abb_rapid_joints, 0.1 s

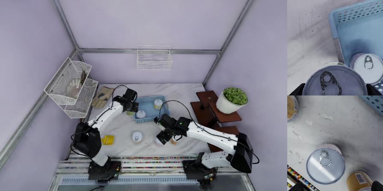R joints 54 78 59 -54 5 8, 177 -80 123, 23 19 -96, 72 -70 4, 87. L joints -26 92 77 -48 -10 -16, 364 154 161, 47 -5 -88, -14 -99 -2, 75. Camera -122 68 892, 63 -2 -77, -1 -100 1
T_ROB_R: MoveAbsJ [54.1,77.7,59.0,-53.9,5.1,7.6], vmax, fine, tool0;
T_ROB_R: g_MoveTo 86.7;
T_ROB_L: MoveAbsJ [-26.1,92.1,77.1,-47.8,-10.3,-16.4], vmax, fine, tool0;
T_ROB_L: g_MoveTo 74.7;

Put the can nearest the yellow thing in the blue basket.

T_ROB_R: MoveAbsJ [54.2,77.8,58.7,-55.6,2.7,6.3], vmax, fine, tool0;
T_ROB_R: g_MoveTo 88.0;
T_ROB_L: MoveAbsJ [-29.9,103.6,93.2,-53.6,-19.8,-34.7], vmax, fine, tool0;
T_ROB_L: g_MoveTo 60.4;
